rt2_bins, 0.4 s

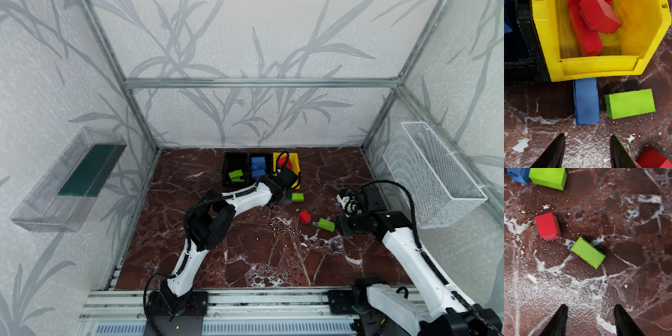R 229 -276 138, 41 9 -91, 21 -98 0, 41. L 392 -74 70, 47 -25 -85, -18 -97 18, 41. Camera -122 55 884, 64 0 -77, -1 -100 0

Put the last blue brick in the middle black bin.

0 128 128 128 128 128 128 143 136 124 119 128 127 128 142
